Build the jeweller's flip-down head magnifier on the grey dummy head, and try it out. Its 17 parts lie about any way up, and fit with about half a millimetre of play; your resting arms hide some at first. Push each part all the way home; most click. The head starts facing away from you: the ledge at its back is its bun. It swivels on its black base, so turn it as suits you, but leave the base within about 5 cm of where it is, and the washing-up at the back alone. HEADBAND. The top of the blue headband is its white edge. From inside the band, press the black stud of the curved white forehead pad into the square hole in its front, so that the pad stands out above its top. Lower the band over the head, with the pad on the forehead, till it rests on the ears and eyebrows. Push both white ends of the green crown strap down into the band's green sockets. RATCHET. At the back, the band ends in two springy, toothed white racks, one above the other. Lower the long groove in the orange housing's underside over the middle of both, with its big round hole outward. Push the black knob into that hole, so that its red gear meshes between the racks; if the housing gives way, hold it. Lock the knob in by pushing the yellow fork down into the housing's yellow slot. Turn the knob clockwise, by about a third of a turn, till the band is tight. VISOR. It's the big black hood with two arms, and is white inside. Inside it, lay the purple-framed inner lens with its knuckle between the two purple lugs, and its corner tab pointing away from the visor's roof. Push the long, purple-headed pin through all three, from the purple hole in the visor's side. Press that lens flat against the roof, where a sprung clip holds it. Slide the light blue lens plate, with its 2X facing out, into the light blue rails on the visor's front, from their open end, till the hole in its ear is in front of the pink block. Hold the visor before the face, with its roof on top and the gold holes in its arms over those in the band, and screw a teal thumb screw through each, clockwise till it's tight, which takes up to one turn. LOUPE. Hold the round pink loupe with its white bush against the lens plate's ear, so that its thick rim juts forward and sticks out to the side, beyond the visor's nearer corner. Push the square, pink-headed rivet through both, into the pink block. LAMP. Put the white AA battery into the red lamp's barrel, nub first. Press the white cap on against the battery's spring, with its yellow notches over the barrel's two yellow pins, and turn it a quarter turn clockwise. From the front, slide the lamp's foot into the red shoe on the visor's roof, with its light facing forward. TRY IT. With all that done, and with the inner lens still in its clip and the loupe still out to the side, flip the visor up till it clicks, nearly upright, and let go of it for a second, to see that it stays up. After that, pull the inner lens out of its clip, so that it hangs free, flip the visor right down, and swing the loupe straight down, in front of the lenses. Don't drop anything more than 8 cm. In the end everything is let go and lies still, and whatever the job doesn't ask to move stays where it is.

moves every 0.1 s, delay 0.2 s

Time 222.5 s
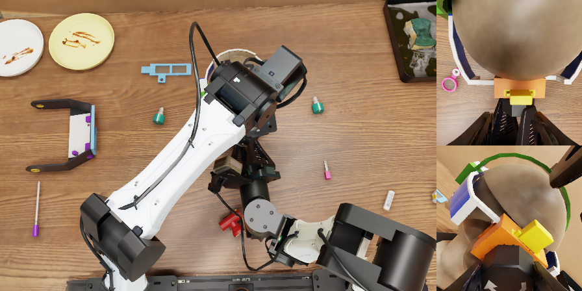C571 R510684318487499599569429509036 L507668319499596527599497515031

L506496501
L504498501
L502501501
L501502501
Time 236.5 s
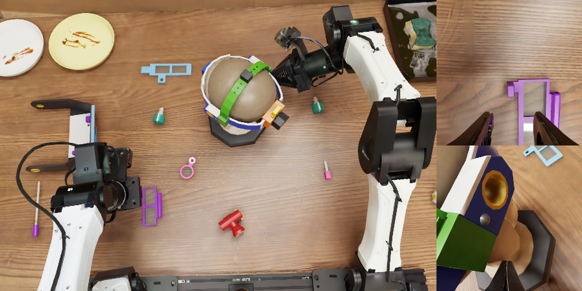C571 R523694358414551497525548584000 L445710294510596526599488506031

R511497498502498503500
R507501497
R506502496
R505501497
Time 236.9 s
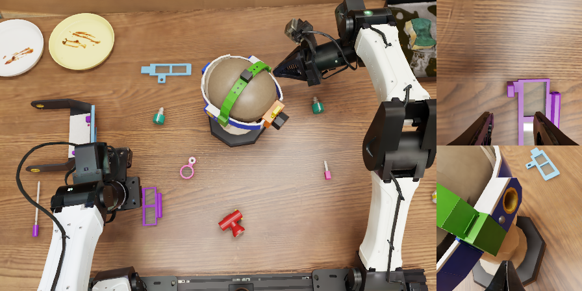C571 R527689359413549498521541589000 L445710294510596526599488506031

R506501498
R506501498
R503502497
R500503497
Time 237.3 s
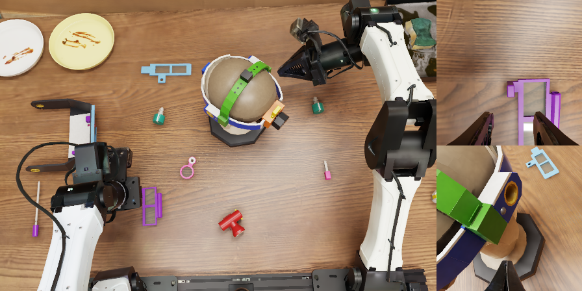C571 R530688359413549498521541589000 L445710294510596526599488506031

R498504497
R498504497497500501500
R498504497497500501500
R498503497497500501500
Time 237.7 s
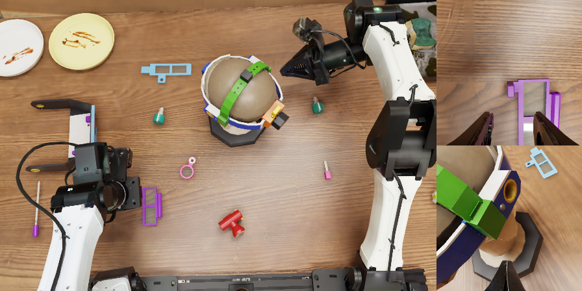C571 R531688359413549498520540590000 L445710294510596526599488506031

R498504497497500501500
R498503497
R498502498
R499502498
R500502498
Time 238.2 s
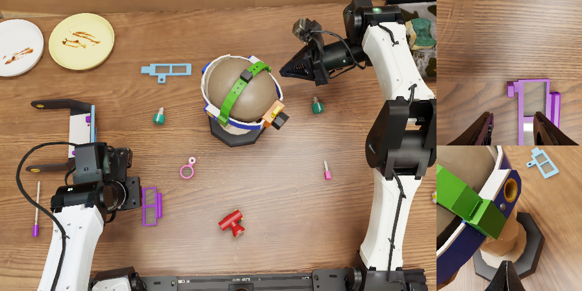C571 R531688359413548498520541589000 L445710294510596526599488506031

R500502498
R500502498
R500502499
hold
hold
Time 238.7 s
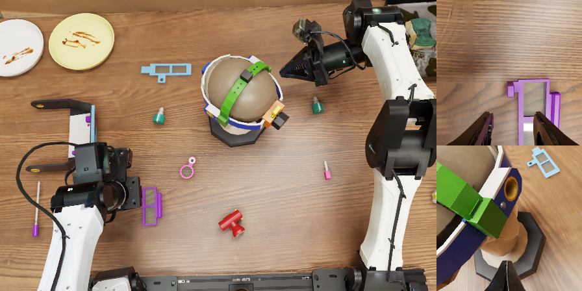C571 R531689359412548497520542589000 L445710294510596526599488506031

hold
R511491496501502499500 L503500507503505500500
R523482493503504498500 L507500513506509499500
R530472492506505497500 L509500515507512499500
R535459490512507495500 L512500515507515498500
R534451486516508494500 L515499515507517498500
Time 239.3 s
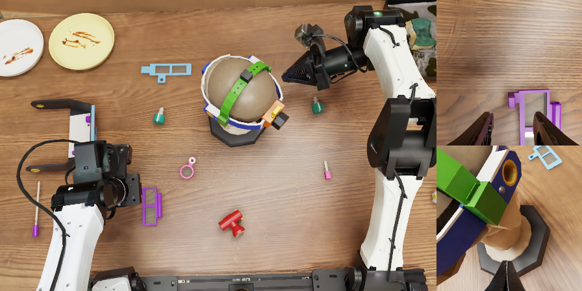C571 R534691357412548496522547585000 L444709298509595530599489504031

R530452483517508493500 L517499514507519497500
R530458480515508492500 L519498515508519497493
R530466476513510492500 L519497515509519498493
R530470475512510492500 L519497514509519498500
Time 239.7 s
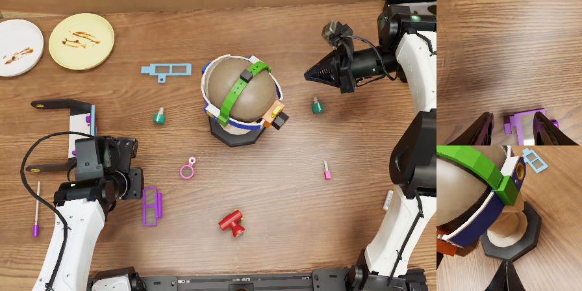C571 R544681352414550509531538587000 L446709303514592536599489490030

R529472471511511492500 L519497513509519498500
R528475469511511491500 L520497512509519498500
R526477469511511491500 L520497511509519498500
R525482467511512491500 L520497511509519499494
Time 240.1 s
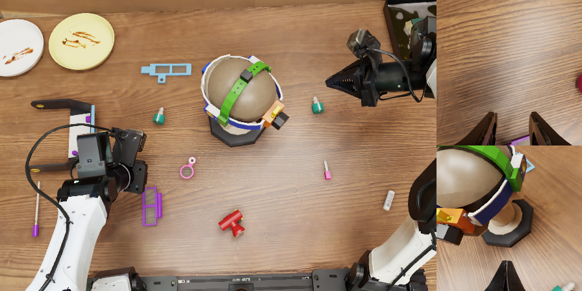C571 R552675345418553521541529586000 L449708308518588543597491477025

R523487465511513491500 L520496511510520499494
R521490465510513491500 L520496510509519499500
R519494465510513490500 L521496509510519499500
R519499464510514490500 L522495510511520500500
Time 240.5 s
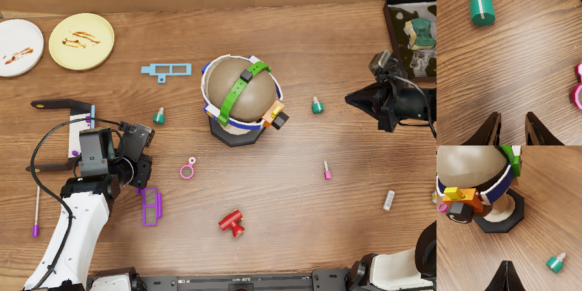C571 R561671332426555538555517582000 L452707314525583550592496460020

R516502467509513491500 L520495508510518500500
R512499480506509493500 L522494508511520500494
R507497493504505495500 L523493509513522501494
R505496500502503496500 L525492510515524501494
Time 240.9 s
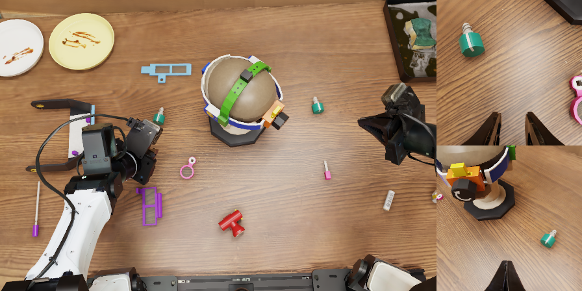C571 R566672321434555551565507576000 L456706318531578555586502449020

R505496500502502496500 L526492509515524502500
R505495500503502496500 L527492507516524502500
R504495500503502496500 L527491506516524502500
R503495500503501496500 L526491505516524503500
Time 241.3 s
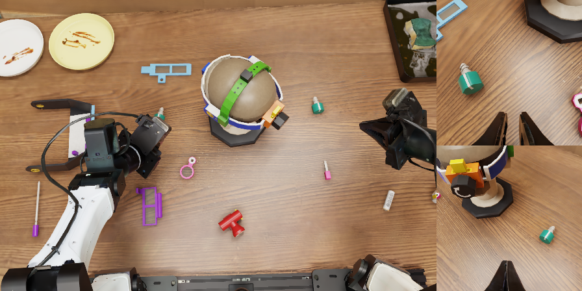C571 R566672319436556553567506574000 L460703324540569561574515434011

R502496500502501497500 L526491504517524503500
R502499500 L526490503518524503495
L526490501518523503495
L527491499518523504493
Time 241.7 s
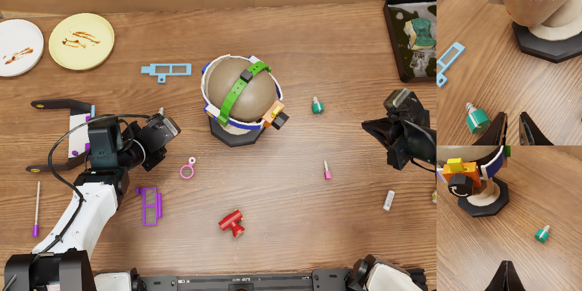C571 R567671319439557555568502573000 L465700328549559564559532426009

L527491498518523504500
L526491497518522504500
L525491496518522504500
L525491495518521504500
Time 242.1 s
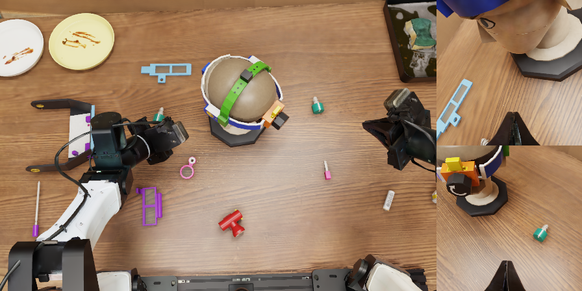C571 R567671319439557556568501573000 L471697331558549566544549425000

L524491494519521504500
L519494493513516503500
L518496492512515503500
L517495492512515503500
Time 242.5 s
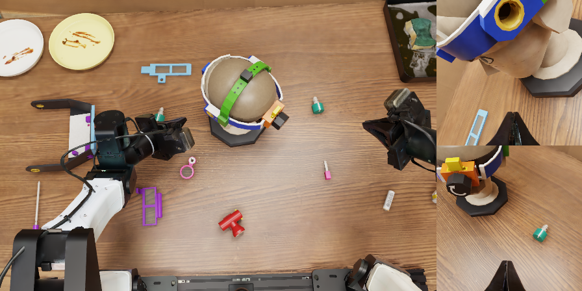C571 R568671319439557556568501573000 L475693332566539564529566430000

L517495492512515503500
L515496492509512502500
L515496493509511501500
L515496492510512501500
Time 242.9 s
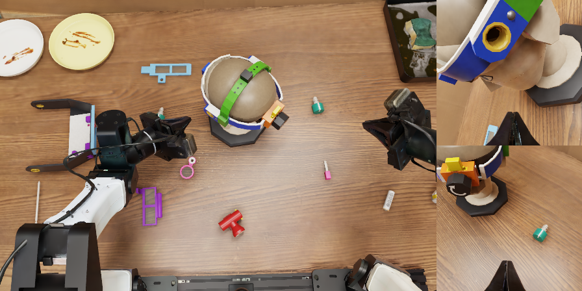C571 R568671319440557556568501573000 L478692332570535562520575436000

L515497492510512502500
L514497491509512502500
L512498492506510501500
L510499493503508500500
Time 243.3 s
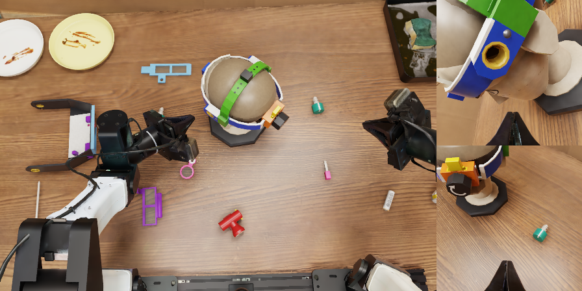C571 R568671319440557556568501573000 L480690332574530560513581443000

L509500494502506500500
L508499494501505500500
L508500494501505499500
L507500495501505499500
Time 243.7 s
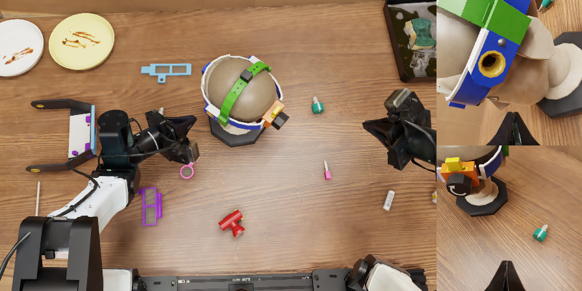C571 R568671319440557556568501573000 L481690331575529559511583446000

L506500495500504499500
L504500497
L502500498
hold
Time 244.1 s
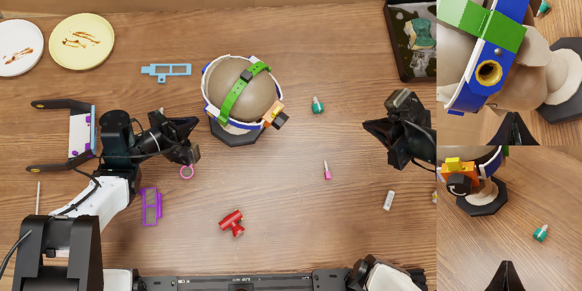C571 R568671319440557556568501573000 L483690330578528557509584446000

hold
hold
hold
L510504505
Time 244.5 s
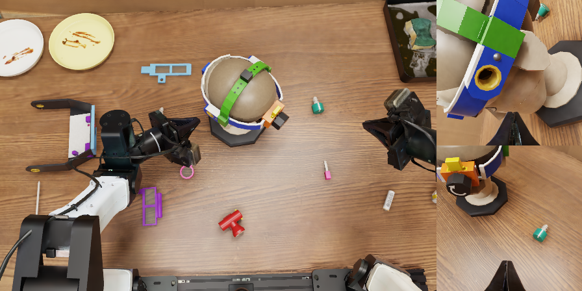C571 R568671319440557556568501573000 L483690330578528556509584446000

L520507509500499499500
L526508511
L524507512498495498500
L519502505498500498500
L515498498497506498500
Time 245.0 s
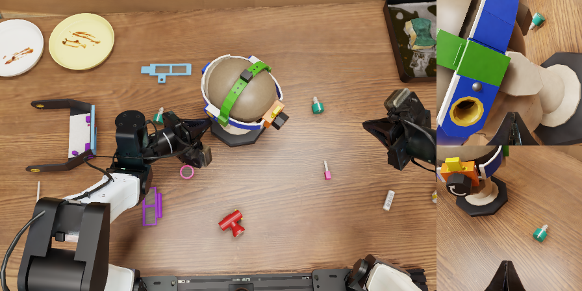C571 R568671319440557556568501573000 L491693330581526553507584447000

L516495494499502498500
L520491492501498498500
L523490492502489498500
L524489492501482498500
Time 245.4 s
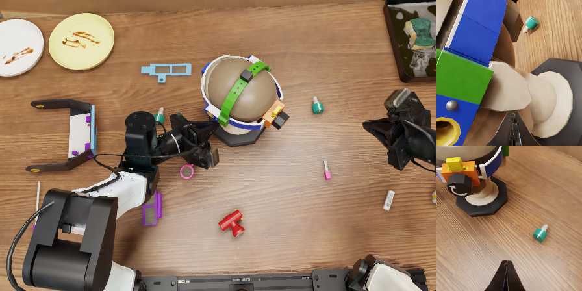C571 R568671319440557556568501573000 L493695330581528551507582443000

L519487496501476497500
L514487500500473497500
L507487509501468497500
L500488513501464497500
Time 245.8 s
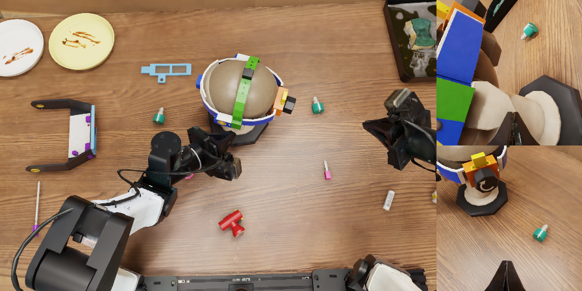C571 R568671319440557556568501573000 L503696324576529559511583445000

L497489515501462497500
L495490516501461497500
L496488518501460496500
L497488521502460496500
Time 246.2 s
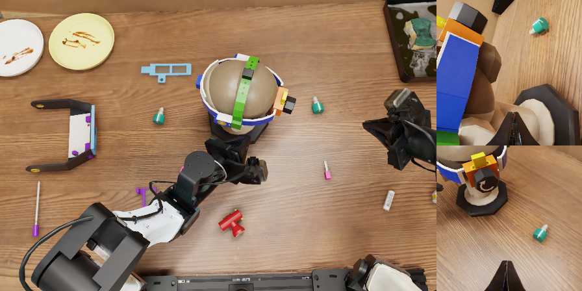C571 R568671319440557556568501573000 L511695321559530575524582449000

L497485521503461495500
L497485520503461495500
L497485519503461495500
L498483518505462494500
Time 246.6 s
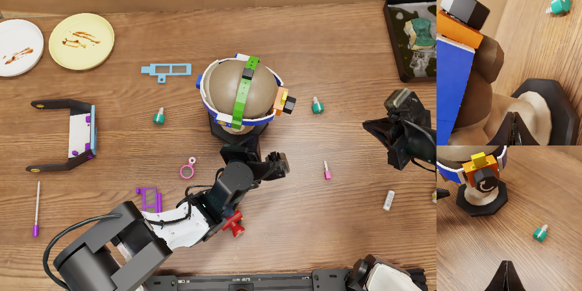C571 R568671319440557556568501573000 L516697323534533588535583456000

L500480519506474493500
L502479520507486492500
L505482521506494494500
L509486524505498496500
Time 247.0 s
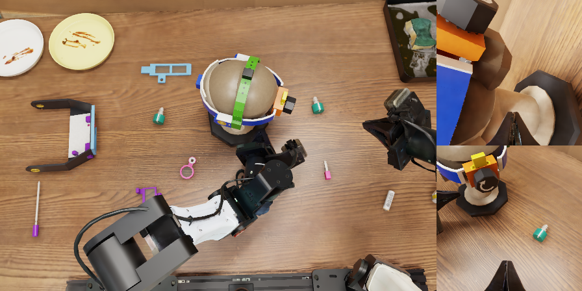C571 R568671319440557556568501573000 L519696327511533594544583466000

L509488523504490497500
L507488524503482498500
L503487521504475497500
L498484519506470494500
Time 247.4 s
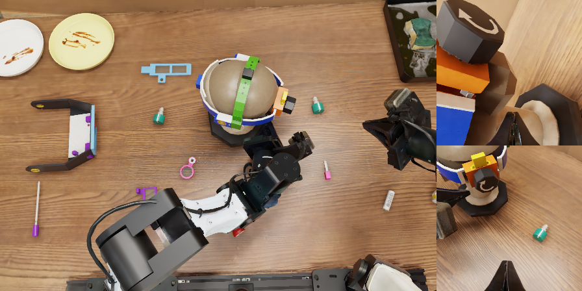C571 R568671319440557556568501573000 L523696331508532594545583468000

L497480503507476493500
L495476494509482491500
L495475489509488491500
L496475489508491492500
